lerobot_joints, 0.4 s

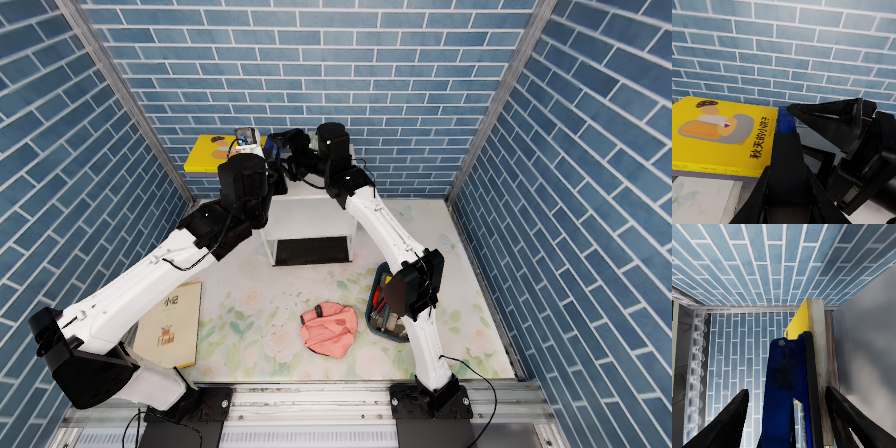R joints 32 128 138 -13 -29 87, 507 88 429, 51 86 -5, -1 -5 -100, 68. L joints -38 92 96 -14 -41 -12, 433 98 440, 99 4 -13, 6 -99 9, 28. Camera -56 -58 802, 64 -1 -77, -1 -100 1
{"right_j1.pos": 31.6, "right_j2.pos": 127.9, "right_j3.pos": 138.1, "right_j4.pos": -13.4, "right_j5.pos": -28.7, "right_j6.pos": 86.8, "right_grip.pos": 74, "left_j1.pos": -38.3, "left_j2.pos": 91.9, "left_j3.pos": 96.2, "left_j4.pos": -14.1, "left_j5.pos": -40.8, "left_j6.pos": -11.8, "left_grip.pos": 30}

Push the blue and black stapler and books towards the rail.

{"right_j1.pos": 32.0, "right_j2.pos": 130.3, "right_j3.pos": 142.0, "right_j4.pos": -15.6, "right_j5.pos": -27.8, "right_j6.pos": 85.9, "right_grip.pos": 73, "left_j1.pos": -38.1, "left_j2.pos": 92.8, "left_j3.pos": 95.9, "left_j4.pos": -20.1, "left_j5.pos": -40.5, "left_j6.pos": -12.4, "left_grip.pos": 0}
